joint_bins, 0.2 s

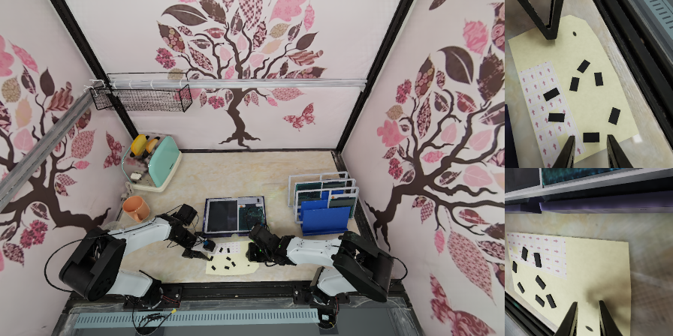R joints 56 78 26 -5 -9 57, 138 -47 20, 16 52 -84, 8 -85 -51, 19. L joints -25 83 34 -37 42 83, 137 115 41, -24 -61 -75, -93 36 1, 29. Camera -127 -62 892, 64 0 -77, -2 -100 -1

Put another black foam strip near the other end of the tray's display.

128 128 128 128 128 128 51 129 133 125 136 128 129 78
